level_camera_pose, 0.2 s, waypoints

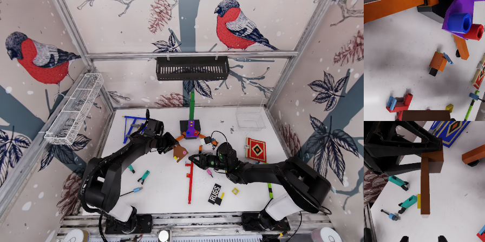R 45 737 387, -89 30 34, 45 70 55, 22. L -44 742 467, 60 73 34, 67 -68 29, 34. Camera 876, -1 76 65, 100 1 0
R511684347411530534545570555022 L489686367560573534567432529034

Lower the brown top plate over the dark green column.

R508686349411531535546570555021 L489686366559573533567432529000
